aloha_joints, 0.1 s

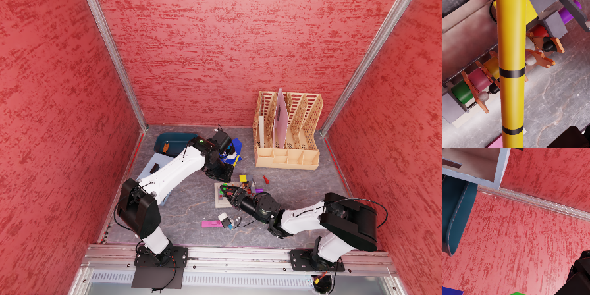R joints 63 94 26 67 7 -104, 212 68 184, 55 83 -1, -21 16 96, 45. L joints -35 93 85 -65 19 -13, 252 55 192, 3 -42 -91, -45 -82 36, 7. Camera -135 86 872, 63 0 -77, 2 -100 2
[-0.618, 1.626, 1.483, -1.137, 0.324, -0.221, 0.08, 1.103, 1.646, 0.462, 1.173, 0.115, -1.813, 0.50]

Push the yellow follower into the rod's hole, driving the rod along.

[-0.619, 1.617, 1.484, -1.126, 0.322, -0.219, 0.00, 1.103, 1.646, 0.462, 1.174, 0.115, -1.813, 0.51]
